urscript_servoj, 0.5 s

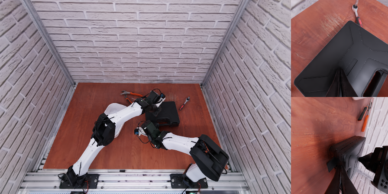R joints 47 87 39 -3 30 -57, 304 -106 65, 73 5 -68, 68 2 73, 0. L joints -46 141 126 -38 -1 0, 432 -149 77, 42 -43 -80, -72 -69 -1, 0. Camera -104 -48 901, 62 -1 -79, 0 -100 2
servoj([0.8165, 1.5179, 0.6853, -0.0596, 0.5200, -0.9878]) # right
rq_move(255) # right
servoj([-0.8098, 2.4662, 2.1991, -0.6556, -0.0171, 0.0068]) # left
rq_move(255) # left

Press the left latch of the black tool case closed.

servoj([0.8758, 1.4847, 0.6395, -0.1459, 0.5279, -0.9235]) # right
servoj([-0.8106, 2.4907, 2.1819, -0.7019, -0.0180, 0.0070]) # left
